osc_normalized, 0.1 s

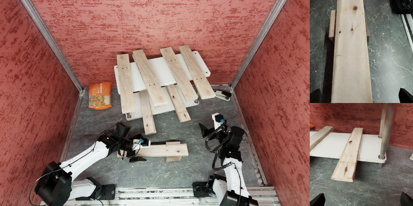R 310 -305 189, 89 35 -28, 36 -93 -1, 91. L 181 44 129, -6 -75 -66, -100 6 2, 93. Camera -99 -18 1005, 56 0 -83, -3 -100 -2

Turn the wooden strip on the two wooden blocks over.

[0.000, 0.000, 0.000, 0.000, 0.000, 0.000, -0.99, -0.004, -0.067, 0.000, 0.058, -0.004, -0.008, -1.00]
